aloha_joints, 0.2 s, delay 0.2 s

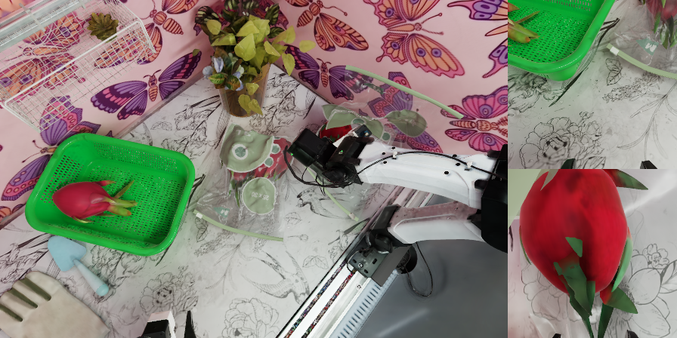R joints 7 76 38 -39 39 101, 246 -378 77, 26 -60 -76, -94 3 -35, 35. L joints -36 42 35 -27 2 2, 220 138 193, 66 -51 -56, -61 -79 0, 36. Camera 163 7 749, 27 -29 -92, -73 -69 1
[-0.625, 0.737, 0.606, -0.466, 0.030, 0.030, 0.40, 0.129, 1.332, 0.670, -0.677, 0.684, 1.758, 0.39]

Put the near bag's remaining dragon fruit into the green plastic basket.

[-0.625, 0.737, 0.606, -0.466, 0.030, 0.030, 0.40, 0.020, 1.386, 0.490, -0.235, 0.584, 1.530, 0.39]
